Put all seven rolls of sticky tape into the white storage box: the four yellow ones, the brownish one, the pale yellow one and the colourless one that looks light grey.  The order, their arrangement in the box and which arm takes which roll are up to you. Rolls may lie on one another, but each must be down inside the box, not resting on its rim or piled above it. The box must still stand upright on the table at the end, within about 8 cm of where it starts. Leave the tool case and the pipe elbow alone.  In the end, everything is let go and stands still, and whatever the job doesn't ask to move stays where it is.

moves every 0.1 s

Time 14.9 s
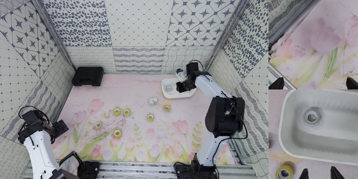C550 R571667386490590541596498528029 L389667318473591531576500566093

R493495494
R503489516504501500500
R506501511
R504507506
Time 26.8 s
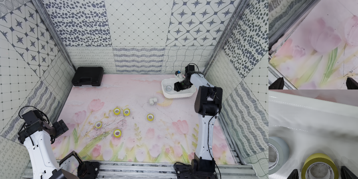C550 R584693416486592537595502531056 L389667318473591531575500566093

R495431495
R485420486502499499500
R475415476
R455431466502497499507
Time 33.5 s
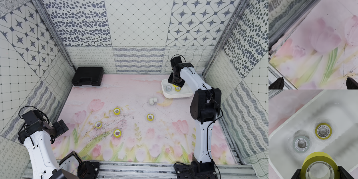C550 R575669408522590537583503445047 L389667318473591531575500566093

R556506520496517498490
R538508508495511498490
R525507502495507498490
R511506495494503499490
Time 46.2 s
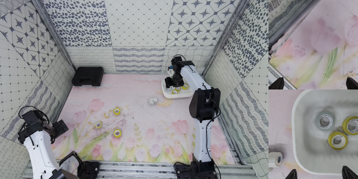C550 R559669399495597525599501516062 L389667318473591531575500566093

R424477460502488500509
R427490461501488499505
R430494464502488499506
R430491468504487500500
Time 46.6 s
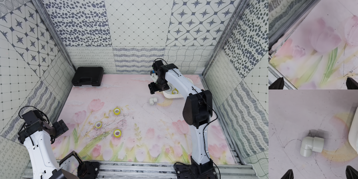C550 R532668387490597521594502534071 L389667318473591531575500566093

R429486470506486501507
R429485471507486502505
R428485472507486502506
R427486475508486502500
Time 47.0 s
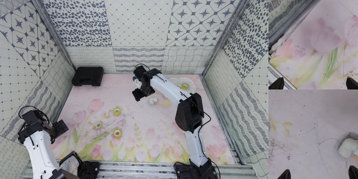C550 R506665377483596522585503553078 L389667318473591531575500566093

R425492477507486501500
R427503474504487499500
R432522475502488498500
R438534477501489498500
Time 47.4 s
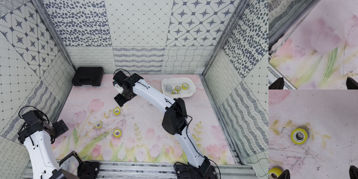C550 R479666369476595522573502568079 L389667318473591531575500566093

R453552487501492497500
R462562497502493498500
R476561506503496499500
R483555510504498501500
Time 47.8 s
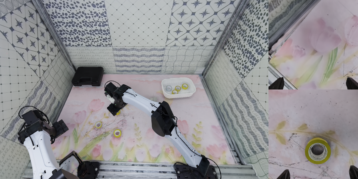C550 R468686366478596518567502574079 L389667318473591531575500566093

R489540510504500502500
R491527509505500502500
R493514508504500502500
R495508506504500501500
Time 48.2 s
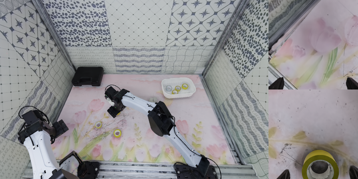C550 R465693368476595520567501574079 L389667318473591531575500566093

R498506503
R500507502
R501507501
R502507501
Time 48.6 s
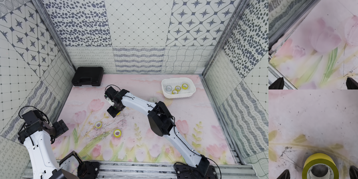C550 R465694368475594521567501574079 L389667318473591531575500566093

R502506500
R501504500
R500502500
hold
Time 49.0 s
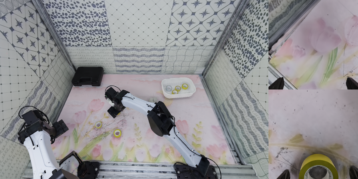C550 R466695369476595522567499574079 L389667318473591531575500566093

hold
hold
hold
hold
R500500500499500500460
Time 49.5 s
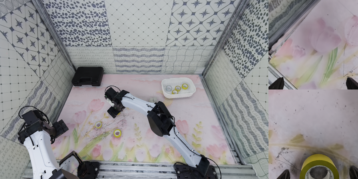C550 R465695368476595522567499574070 L389667318473591531575500566093

R500500500499500500460
R500500500499500500467
R500499500499500500481
R500499500500500500481
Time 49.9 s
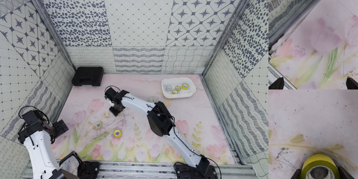C550 R465695368477595522567499574047 L389667318473591531575500566093

R500499500500501500481
R501489499
R502479498
R513457497500502501490
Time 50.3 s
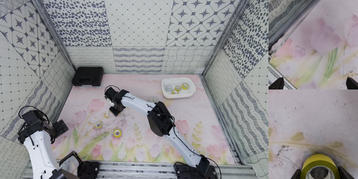C550 R466694368478595521567499574047 L389667318473591531575500566093

R523438496500505501490
R544427504501509502490
R560419514503513504490
R575431527503518504490
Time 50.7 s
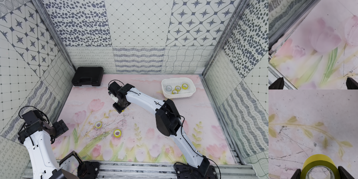C550 R477679368480596521571499570047 L389667318473591531575500566093

R581448536503520503490
R581469538502521502490
R579481535501521501490
R576485535502521501490
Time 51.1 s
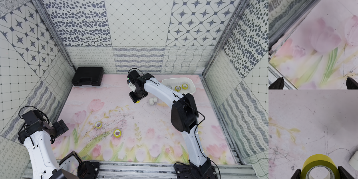C550 R504673379486596524585499552047 L389667318473591531575500566093

R573481538504521502490
R573478541505521503490
R574478542506521503490
R575479541506520503490
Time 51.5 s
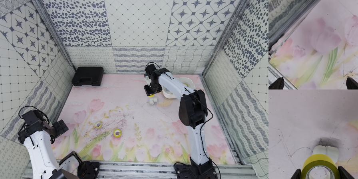C550 R530673391492596526595499532047 L389667318473591531575500566093

R573479542506519503490
R570480543506517502490
R567486542505515502490
R558498532501511501490
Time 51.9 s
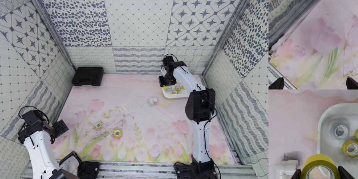C550 R554668405497594533599499512047 L389667318473591531575500566093

R550504523499508501490
R533502514499504501490
R521497509
R508494504
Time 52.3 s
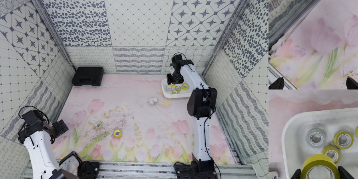C550 R566671410500595532600498505047 L389667318473591531575500566093

R502493502
R501494501
R500494501
R500494501
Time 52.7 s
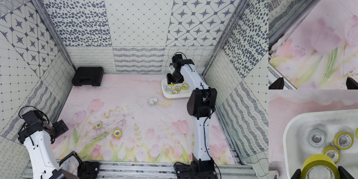C550 R566670410499595532600499506047 L389667318473591531575500566093

R500495501
R501496501
R501496501
R502496501
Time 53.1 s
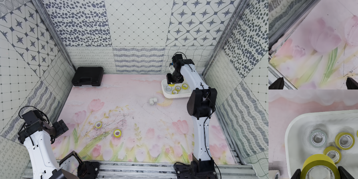C550 R566670410498595532600500507047 L389667318473591531575500566093

R502496501
R502496501
R501496501
R500496501
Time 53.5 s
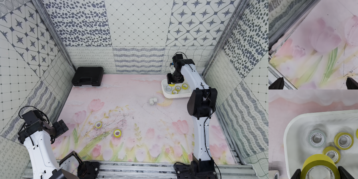C550 R566670410498595532600500506047 L389667318473591531575500566093

R499497500
R500498500
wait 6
R500508503
R500517507
R500537514
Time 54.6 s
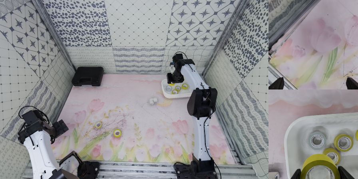C550 R566670411498594534600500506047 L389667318473591531575500566093

R500556519
R500563519
R501565515496501499490
R501549509496501499490
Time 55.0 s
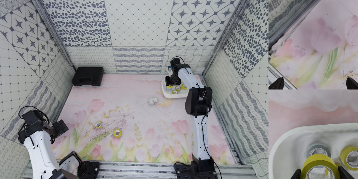C550 R566683416498594533600500506047 L389667318473591531575500566093

R501532507
R501521504499501500514
R501518503499501500512
R501507501499501500510
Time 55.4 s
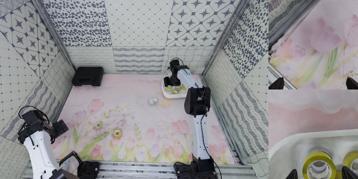C550 R566686418498594534600500506059 L389667318473591531575500566093

R501497499
R500473495497501499500
R499451492
R488455476496499499500
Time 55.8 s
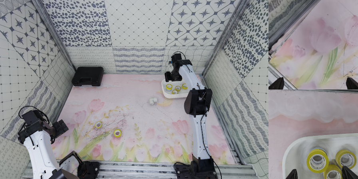C550 R566670420498591541600500506059 L389667318473591531575500566093

R476474457492497499500
R460503435488494499505
R445502433494491499505
R438496437501490500507
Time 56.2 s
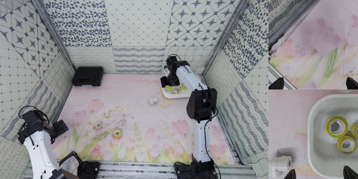C550 R553669399495596528599500515064 L389667318473591531575500566093

R438491448507489501500
R442493453508490502505
R444497452507490501500
R444500450505489501506
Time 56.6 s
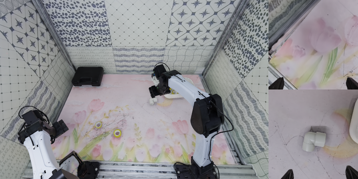C550 R532667380489595530595501531070 L389667318473591531575500566093

R443500448505488501500
R444500447505488501505
R445500446504488501500
R445500445504488501505
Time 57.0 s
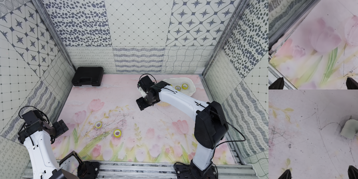C550 R512667361481593530587502549077 L389667318473591531575500566093

R446501445504489501500
R447502444504490500500
R447501444503490500500
R448502445503491500500
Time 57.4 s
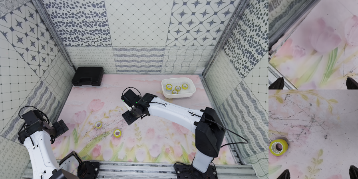C550 R492666341475593528577502564079 L389667318473591531575500566093

R448503445503492500500
R450513457503494500500
R453526467503496500500
R467551488502498498500
